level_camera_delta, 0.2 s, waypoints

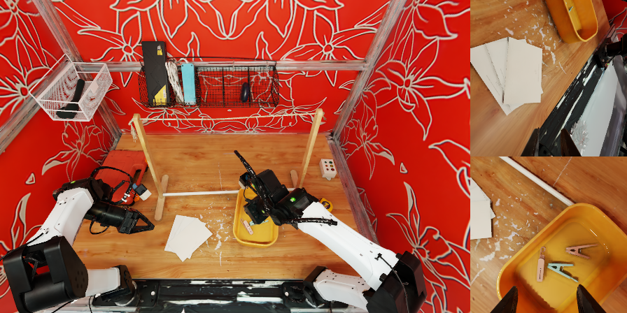R 56 696 359, -34 84 42, 77 -1 64, 50. L -281 705 294, 76 65 -1, 56 -65 -51, 21. Camera 871, 0 77 64, 100 1 0

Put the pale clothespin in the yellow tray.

done
